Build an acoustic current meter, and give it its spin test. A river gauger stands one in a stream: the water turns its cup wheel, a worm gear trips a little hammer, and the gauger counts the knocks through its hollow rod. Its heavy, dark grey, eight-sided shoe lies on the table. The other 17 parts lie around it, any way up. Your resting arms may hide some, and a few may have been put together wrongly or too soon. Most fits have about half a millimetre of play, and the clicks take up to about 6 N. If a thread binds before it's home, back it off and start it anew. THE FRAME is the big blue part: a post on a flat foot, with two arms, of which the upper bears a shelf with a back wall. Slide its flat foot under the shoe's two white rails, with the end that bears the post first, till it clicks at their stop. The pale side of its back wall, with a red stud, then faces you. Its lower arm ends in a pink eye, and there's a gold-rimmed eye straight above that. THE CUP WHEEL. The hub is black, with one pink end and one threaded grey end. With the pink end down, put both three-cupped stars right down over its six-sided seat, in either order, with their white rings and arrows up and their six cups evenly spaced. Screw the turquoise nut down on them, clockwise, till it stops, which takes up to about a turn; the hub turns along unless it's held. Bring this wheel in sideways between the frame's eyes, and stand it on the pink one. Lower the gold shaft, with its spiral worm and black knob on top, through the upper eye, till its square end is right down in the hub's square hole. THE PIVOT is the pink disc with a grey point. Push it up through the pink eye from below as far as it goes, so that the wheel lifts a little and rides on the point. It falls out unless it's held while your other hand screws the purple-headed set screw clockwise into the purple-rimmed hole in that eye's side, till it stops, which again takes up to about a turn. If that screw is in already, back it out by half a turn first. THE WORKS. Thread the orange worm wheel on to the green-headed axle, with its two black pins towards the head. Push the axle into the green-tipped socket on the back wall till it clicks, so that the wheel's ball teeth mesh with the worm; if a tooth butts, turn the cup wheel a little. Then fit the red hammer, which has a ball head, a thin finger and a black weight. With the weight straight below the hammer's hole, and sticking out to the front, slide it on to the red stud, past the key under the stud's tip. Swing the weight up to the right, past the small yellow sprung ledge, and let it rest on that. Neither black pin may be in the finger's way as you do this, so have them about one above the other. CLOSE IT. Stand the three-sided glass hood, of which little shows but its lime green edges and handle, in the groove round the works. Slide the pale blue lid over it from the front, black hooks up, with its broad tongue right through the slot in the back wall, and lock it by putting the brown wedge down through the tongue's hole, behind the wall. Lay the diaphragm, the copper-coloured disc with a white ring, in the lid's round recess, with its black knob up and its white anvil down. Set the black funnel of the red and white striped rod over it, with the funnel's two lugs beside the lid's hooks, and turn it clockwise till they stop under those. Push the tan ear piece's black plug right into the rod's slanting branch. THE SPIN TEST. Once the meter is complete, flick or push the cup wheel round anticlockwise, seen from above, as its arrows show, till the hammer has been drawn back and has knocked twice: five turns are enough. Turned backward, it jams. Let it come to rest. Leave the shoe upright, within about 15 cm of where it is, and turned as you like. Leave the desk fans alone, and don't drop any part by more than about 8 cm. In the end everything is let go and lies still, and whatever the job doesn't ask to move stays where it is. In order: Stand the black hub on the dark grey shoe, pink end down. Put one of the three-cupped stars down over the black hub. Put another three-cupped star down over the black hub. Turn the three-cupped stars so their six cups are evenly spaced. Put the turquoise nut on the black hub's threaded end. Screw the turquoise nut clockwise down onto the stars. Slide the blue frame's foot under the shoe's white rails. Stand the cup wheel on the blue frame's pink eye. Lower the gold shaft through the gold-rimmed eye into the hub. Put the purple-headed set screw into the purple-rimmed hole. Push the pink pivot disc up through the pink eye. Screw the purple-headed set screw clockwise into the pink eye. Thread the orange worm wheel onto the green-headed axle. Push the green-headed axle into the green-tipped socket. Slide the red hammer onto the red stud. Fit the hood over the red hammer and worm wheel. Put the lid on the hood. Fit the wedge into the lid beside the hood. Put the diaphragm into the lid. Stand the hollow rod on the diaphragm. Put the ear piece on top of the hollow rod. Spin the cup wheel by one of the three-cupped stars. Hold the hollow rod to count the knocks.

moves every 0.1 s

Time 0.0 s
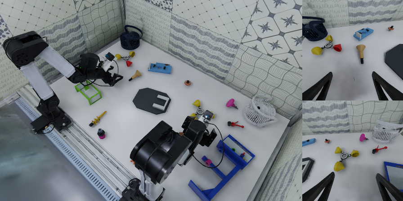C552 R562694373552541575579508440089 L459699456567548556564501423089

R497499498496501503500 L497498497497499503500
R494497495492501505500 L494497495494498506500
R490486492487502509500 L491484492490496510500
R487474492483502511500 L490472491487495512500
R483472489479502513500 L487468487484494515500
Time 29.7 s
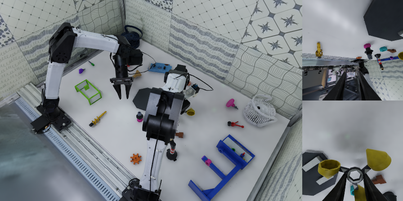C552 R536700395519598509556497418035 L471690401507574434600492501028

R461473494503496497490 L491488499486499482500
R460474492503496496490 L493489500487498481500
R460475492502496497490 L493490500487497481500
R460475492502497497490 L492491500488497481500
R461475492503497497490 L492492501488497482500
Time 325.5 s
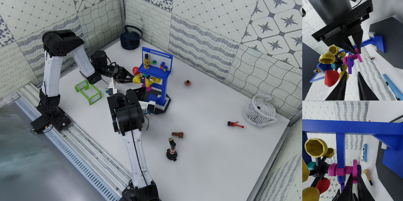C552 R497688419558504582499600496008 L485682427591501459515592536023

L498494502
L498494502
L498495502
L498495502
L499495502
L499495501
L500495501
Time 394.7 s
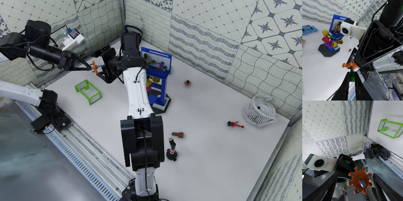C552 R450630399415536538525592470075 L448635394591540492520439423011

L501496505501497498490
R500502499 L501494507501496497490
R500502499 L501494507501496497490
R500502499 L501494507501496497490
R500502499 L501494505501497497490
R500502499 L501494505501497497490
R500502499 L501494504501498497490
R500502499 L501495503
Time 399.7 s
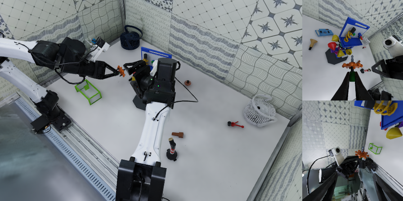C552 R485633388433527570525596487076 L473645399583547531555444438011

R536530509511515497500 L531494509500480497490
R536529508511515497500 L530496508500481497490
R535530508511515497500 L528498508500481498490
R533531509511515497500 L527500508501481500490
R532534509511515497500 L526502507501481501490
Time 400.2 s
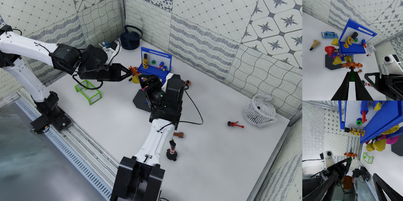C552 R497647389447521582526596493076 L485648402573548548568446451011

R523522508509511498500 L516501505501486501490
R521524509509511498500 L515504505502487502490
R518527509509511498500 L516503505502487502490
R518535507507512499500 L521503504502487503490
R517531506505511500500 L516506503502489503490
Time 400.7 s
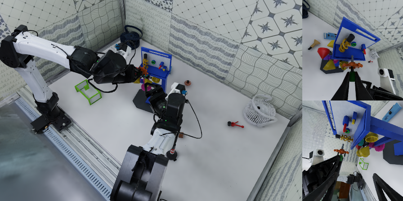C552 R503658390455515588529596499076 L495650403565549558575446461011

R514520506505509500500 L510505507502491503490
R511514504505507500500 L507503510502492503490
R508515503503506500500 L507500512503493503490
R507517501501505501500 L507501511503494503490
R506518501499505501500 L505503511503495503490
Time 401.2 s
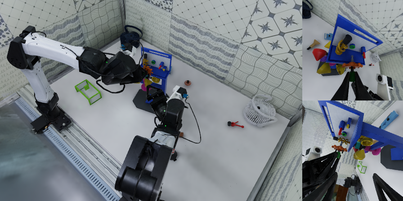C552 R505661391458510590531595504076 L499651405561549562577447465011

R506518500499505502500 L504503510502495503490
R505517500498504502500 L505502509502497503490
R505516500497504502500 L506500509502498503490
R505514500497504503500 L505500507502500503490
R505513500497504503500 L504501504502500503490
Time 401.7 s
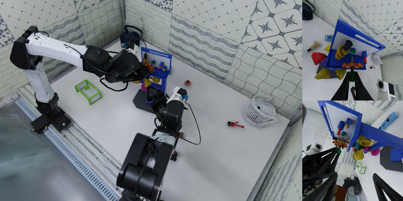C552 R505661391459509591532595505076 L500651408559549564578447468011

R505514500497504503500 L503502500502501503490
R504515499496504503500 L503502499
R504513499496503502500 L503502499
R503507500498503501500 L503502498
R502503501 L503501499
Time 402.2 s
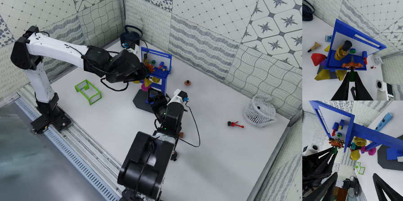C552 R506665391462510592530595502076 L501651408559549564579449467011

R500502500
hold
hold
hold
hold
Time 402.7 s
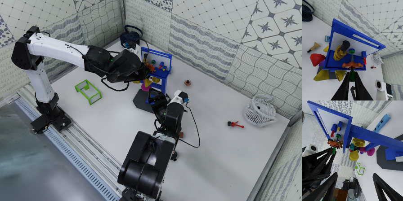C552 R507665391463511592530595501076 L501651408559549564579449466011

hold
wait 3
L501499500498499497490
L501497501497499494490
L502497501496498491490
L502497502495498489490
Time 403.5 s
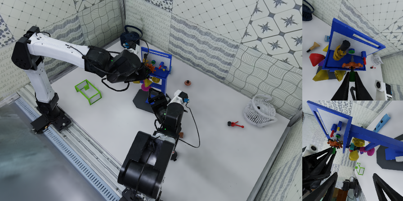C552 R507665391463511592530595501076 L502651408560549564578448467011

L500498504495498489490
L499495505496499490490
L498496505497499493490
L498496504498500496490
L498497502499500497490
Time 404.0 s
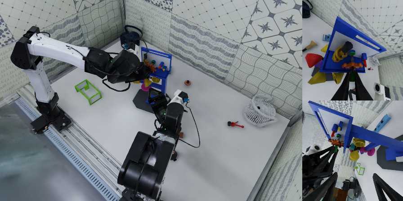C552 R507665391463511592530595501076 L503652409561547564576443469011

L498497501499500497490
L498497501499500497490
L498497501499500497490
L498497501499500497490
L498496501
L498496501
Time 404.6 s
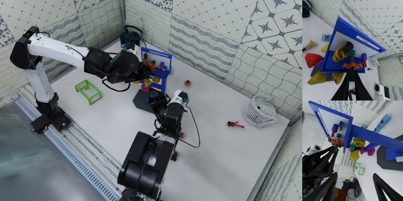C552 R507665391463511592530595501076 L502651410562546564575442469011

L498497501
L499498500
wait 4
L499498500
L498498500500499498490
L498498500
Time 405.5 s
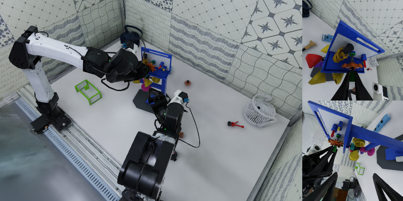C552 R507665391463511592530595501076 L502651410563545563574440469011

hold
hold
hold
hold
hold
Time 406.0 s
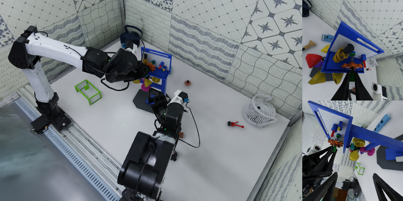C552 R507665391463511592530595501076 L502650410563545563574439470011

L500500502
L502500503500500501490
L503501504
L505501503500502501490
L506501504
L507501503
L506501503
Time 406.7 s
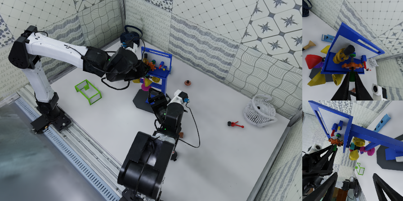C552 R507665391463511592530595501076 L502650411563545563573439470011

L504500503501501501490
L504500503
L503500502
L503500502
L503500502
L503500502
L503501502
L503501502
L503500502
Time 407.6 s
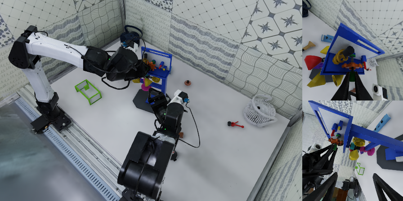C552 R507665391463511592530595501076 L502650411563545563574440469011

L503501502
L503500501
L502500501
hold
L501500498
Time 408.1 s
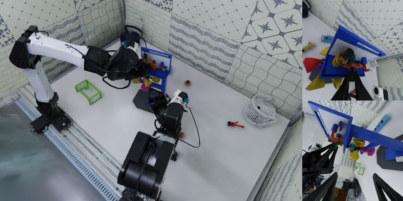C552 R507665391463511592530595501076 L503651412563545563574440469011

L501500498
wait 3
L500500500
L501499502
L502499503
L503499504
L503499505
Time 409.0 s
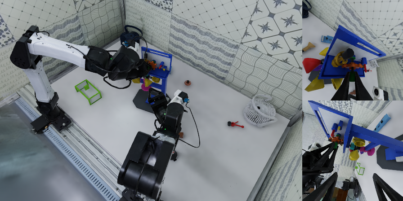C552 R507665391463511592530595501076 L503651413563545564574440470011

L503499506
L503499505
L504499505
L504499505
L504499505
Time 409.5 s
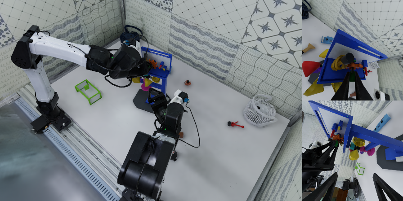C552 R507665391463511592530595501076 L504651415562545564574441469011

L503499505
L503499504
L502499503
L502499502
L502499502
L502499502
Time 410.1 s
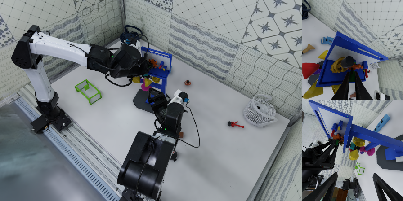C552 R507665391463511592530595501076 L504651416563545564574441469011

L501499501
L501500500
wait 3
L499501501499499500490
L498503503498497501490
L499501504498497500490
L501499505498497500490
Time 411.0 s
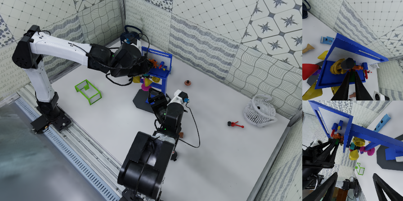C552 R507665391463511592530595501076 L505651416563546563574440470011

L500500504
L500500504
L500500504
L500500504
L500500504
L500500504
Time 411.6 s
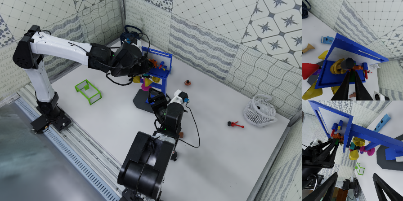C552 R507665390463511592530595501076 L505650416562546563575440471011

L500500504
L499500504
L499500504
L499500504
L499500503
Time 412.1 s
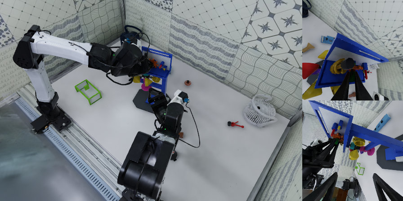C552 R507665390463511592530595501076 L505650417562547563574439472011

L499500503
L499500503
L499500503
L499500502
L499500502
L499500502
L499500502
L499500502
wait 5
L498500499
L497499497
L497499497
L497500497
L497500497
L497500497
L497499497
L497500497
L497500498
L497500498
L498499500
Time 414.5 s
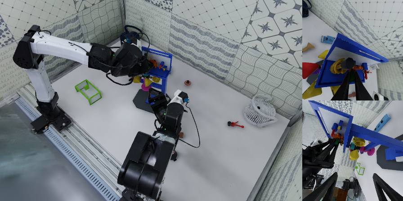C552 R507665390463511592530595501076 L505650416562547563574439472011

L498500500
L498499499
L498499500
L498499500
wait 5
L498500500500499500514
L498500500500499500509
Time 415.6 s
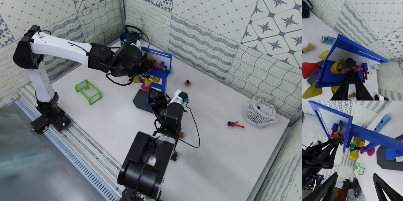C552 R507665390463511592530595501076 L504650417560545566575440473017

L499500500500500500506
L503503494497504501500
L503503493497504501500
L503503493497504501500
L503503494497504500500
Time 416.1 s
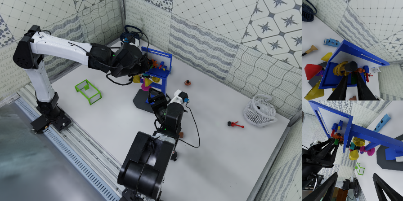C552 R507665390463511592530595501076 L504650418559545567576440474019

L504502494497504500500
L503502494497504500500
L502501496498503500500
L502500497
hold
